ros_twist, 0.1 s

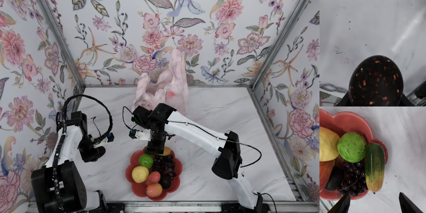R 240 69 152, 12 2 -99, 98 -15 11, 73. L 216 362 92, 3 -1 -100, -86 -51 -2, 49. Camera -135 59 868, 64 0 -77, 0 -100 0

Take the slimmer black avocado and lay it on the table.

right_twist: {linear: {x: -0.005, y: 0.002, z: -0.012}, angular: {x: -0.05, y: 0.01, z: -0.01}}
right_gripper: {position: 0.073}
left_twist: {linear: {x: 0.000, y: -0.004, z: -0.002}, angular: {x: 0.00, y: 0.00, z: 0.00}}
left_gripper: {position: 0.042}
